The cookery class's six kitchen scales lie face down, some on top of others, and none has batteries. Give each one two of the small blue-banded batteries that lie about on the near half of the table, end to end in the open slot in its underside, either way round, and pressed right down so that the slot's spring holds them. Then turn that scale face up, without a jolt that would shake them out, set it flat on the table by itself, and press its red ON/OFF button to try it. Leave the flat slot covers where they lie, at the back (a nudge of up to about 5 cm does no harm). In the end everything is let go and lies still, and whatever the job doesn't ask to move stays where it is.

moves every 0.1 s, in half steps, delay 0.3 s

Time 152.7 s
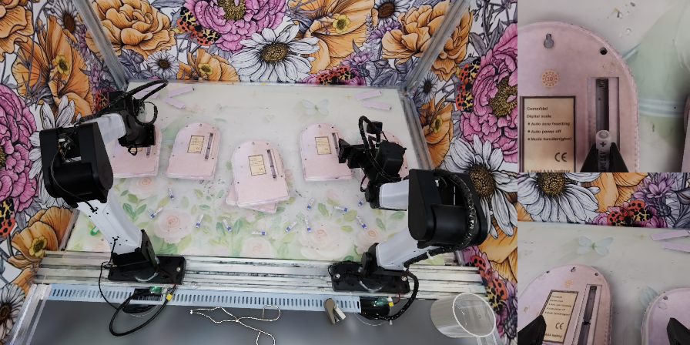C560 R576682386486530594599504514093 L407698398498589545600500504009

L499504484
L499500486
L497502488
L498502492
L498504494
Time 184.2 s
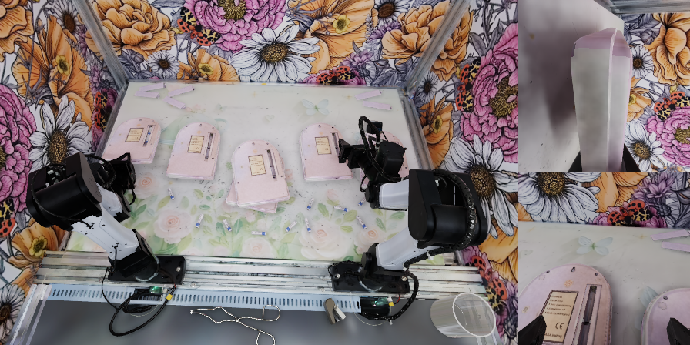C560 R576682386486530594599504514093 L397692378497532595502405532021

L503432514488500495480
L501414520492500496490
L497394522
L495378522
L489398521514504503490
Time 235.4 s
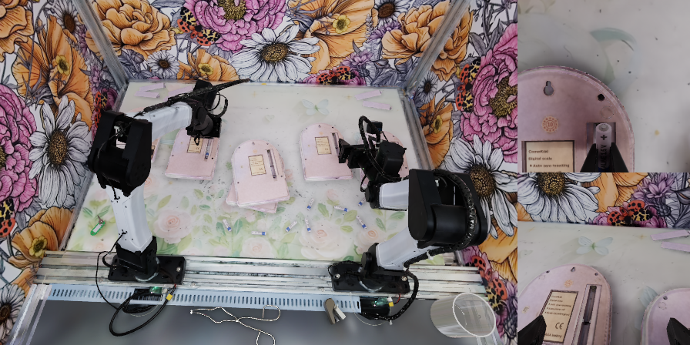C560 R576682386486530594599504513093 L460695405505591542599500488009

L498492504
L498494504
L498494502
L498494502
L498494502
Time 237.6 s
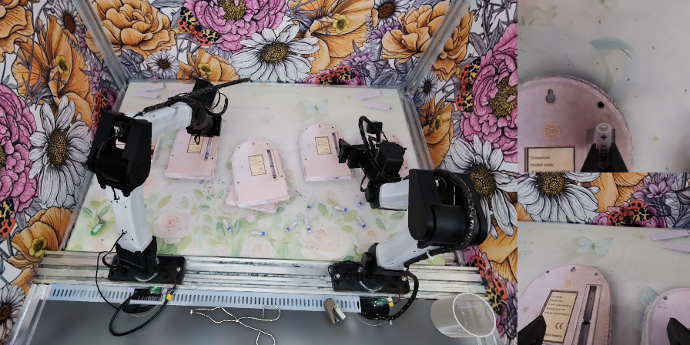C560 R576682386486530594599504513093 L460694406506589545599500488009

L497532488
L497526490
L500520492
L502516492
L501516488
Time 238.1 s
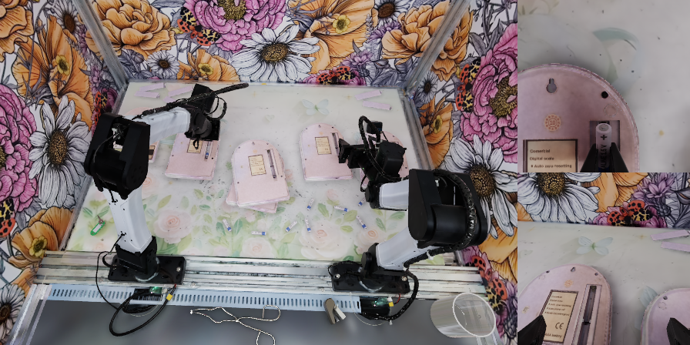C560 R576682386486530594599504513093 L459697403505589545599500488009

L501514484
L501512482
L501510482
L501510484
L501510488
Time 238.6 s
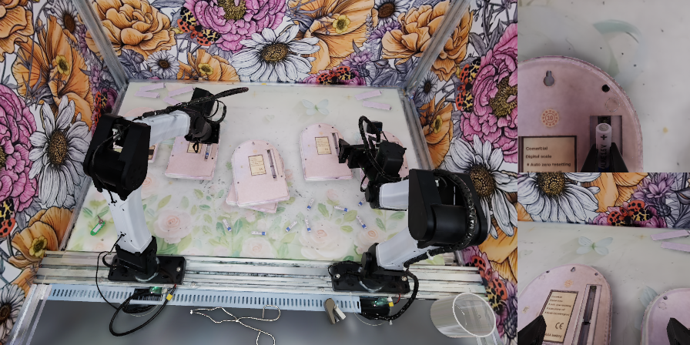C560 R576682386486530594599504513093 L459698402505589546599501488009

L499512490
L500512492
L500512492
L500512492
L500512494
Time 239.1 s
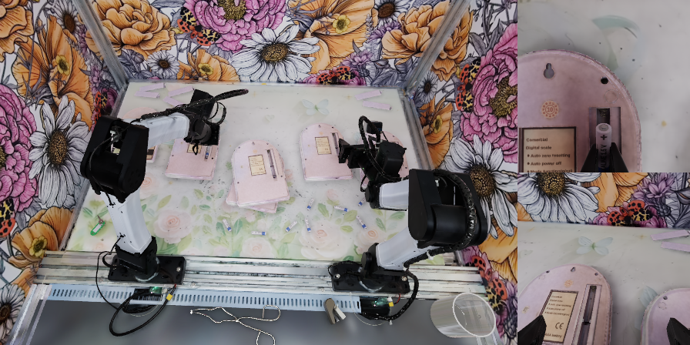C560 R576682386486530594599504513093 L459698400505588546599501488009

L502510494
L502506498
hold
hold
hold
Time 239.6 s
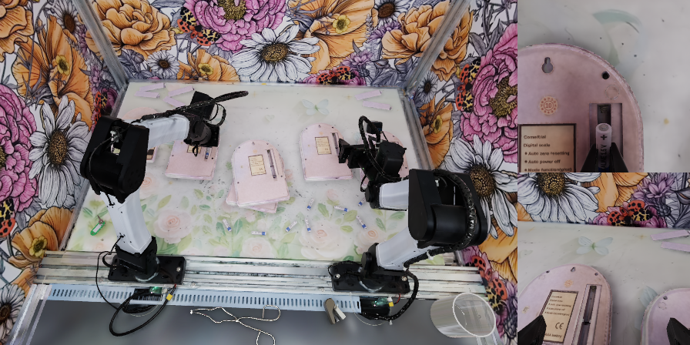C560 R576682386486530594599504513093 L459699400505588546599500488009

hold
L500502498500500500514
L500500498500500500507
L500482502492500500505
L498464506482500503500
L499452514468500504500
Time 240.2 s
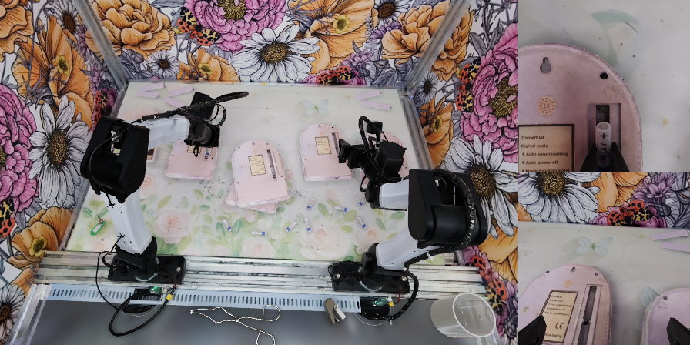C560 R576682386486530594599504513093 L459699400505588547599500488015

L501456514454500505500
L494496496438500507500
L483528475424500510500
L480550461424502510500
L482554457430502508500
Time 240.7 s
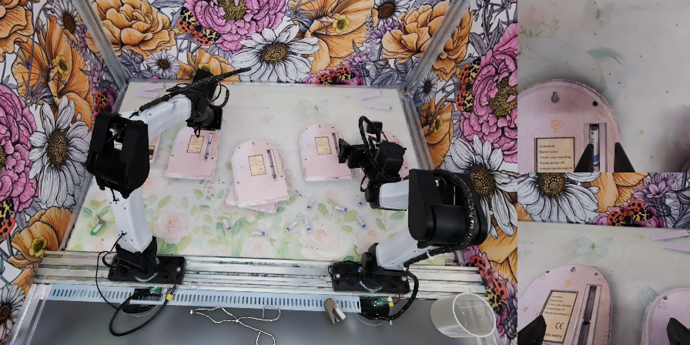C560 R576682386486530594599504513093 L462686408506590542599499488016

L483548453440502505500
L485542455454502505500
L488538457468502502500
L490536463476504501500
L492538472482502499500
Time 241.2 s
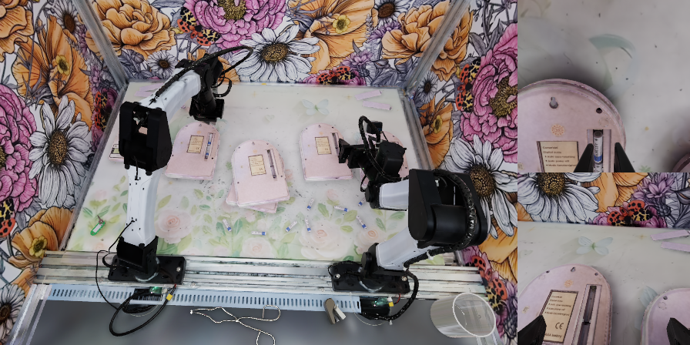C560 R576682386486530594599504513093 L461690411501599515599501489016

L493534476484502499500
L493530480486502499500
L495524486488502499500
L495520488488502499500
L495520488488502499500
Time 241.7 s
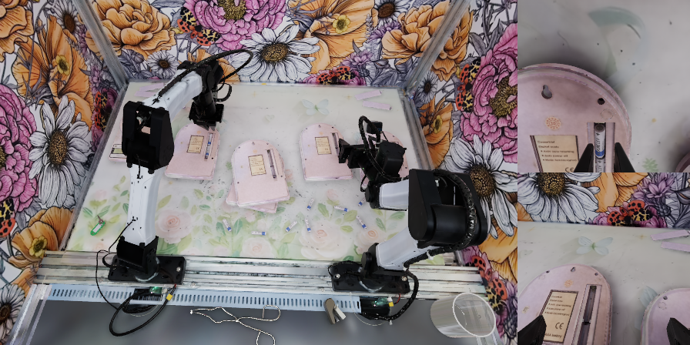C560 R576682386486530594599504513093 L460693407499600508599501489016

L495520488488502499500
L495518488490502499500
L495514490492502498500
L498504494
L500502496
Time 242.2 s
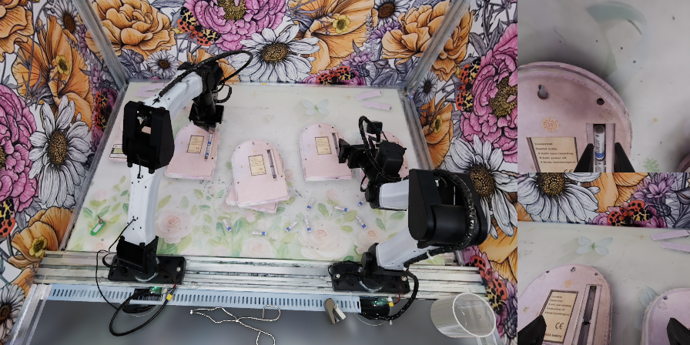C560 R576682386486530594599504513093 L460695406500600505599501488016

hold
hold
hold
hold
hold
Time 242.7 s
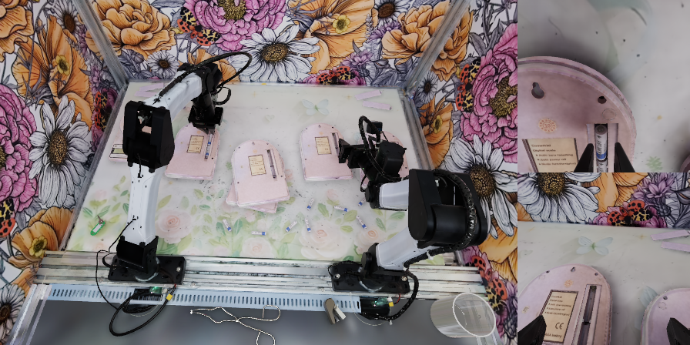C560 R576682386486530594599504513093 L460696405501600502599500488016

L500504498500498500490
L498508496500498500490
L498514496
L498522496
L498532492498498502500
L495542488494498502500
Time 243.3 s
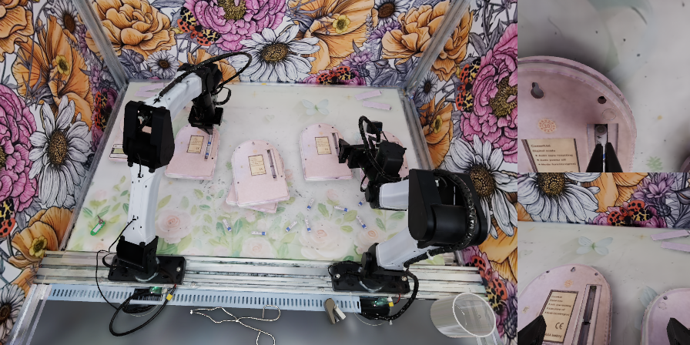C560 R576682386486530594599504513093 L460697405500600502599500488003

L495534490494498502500
L495540486492498502500
L495548482490498505500
L493554478486498505500
L493552474484498505500
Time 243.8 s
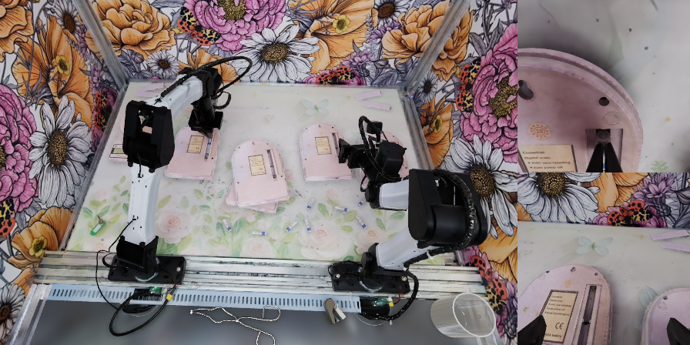C560 R576682386486530594599504513093 L459700404500600500599500488003

L493550474484500505500
L490556470482500507500
L490560467480498507500
L490564463478498507500
L488568459476498507500
L488570457476500507500
L488570457476500507500
L488570457476498507500
L488570457476500507500
L488570457476498507500
L488570457476498507500
L488570457476500507500
L488570457476498507500
L488570457476498507500
L490548470484498505500
L495526484492500504500
L498504498500500502500
L503482512508498500500
L503462510508500498500
L503440510508500498500
L502424506
L500418502
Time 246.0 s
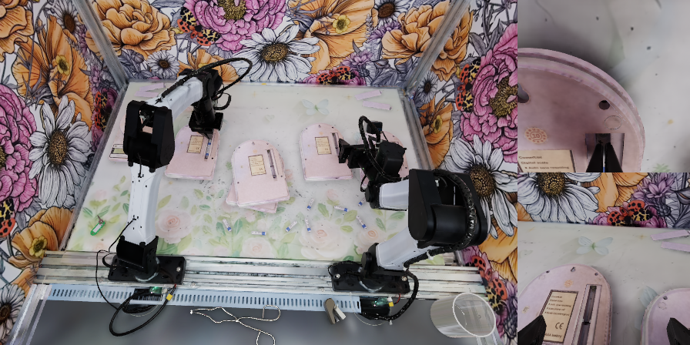C560 R576682386486530594599504513093 L459701404500600500599500488003

L496436492508512508509
L493452484513524513509
L488464473517534519512
L486456473527540521508
L489446475535544520512
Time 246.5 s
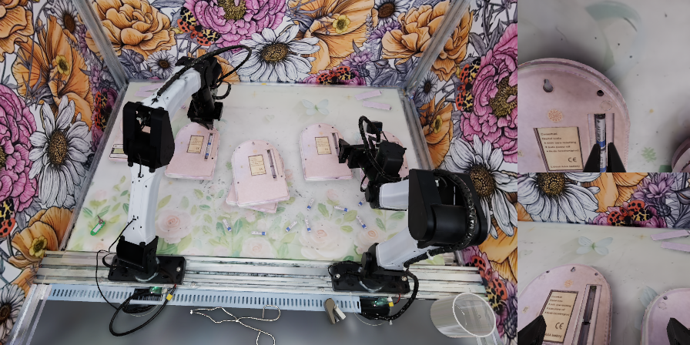C560 R576682386486530594599504513093 L460691406500600503599500486009

L489444477541546520508
L485448479543546520512
L483456479543546520508
L483460481543546520512
L485462481543546520508
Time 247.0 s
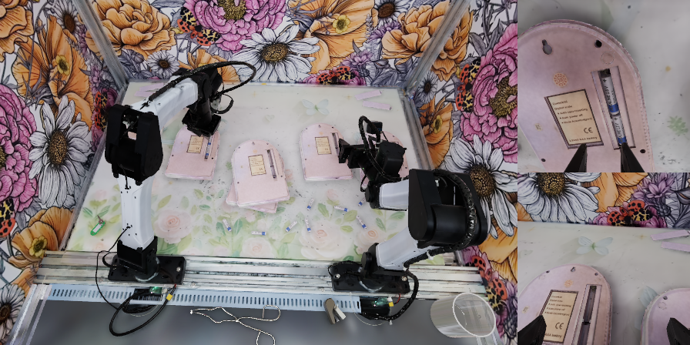C560 R576682386486530594599504513093 L456689395491599511592513463028

L487462481543544520512
L487464481543544520508
L487466481543544520512
L487468479543544520508
L487470479543544518512
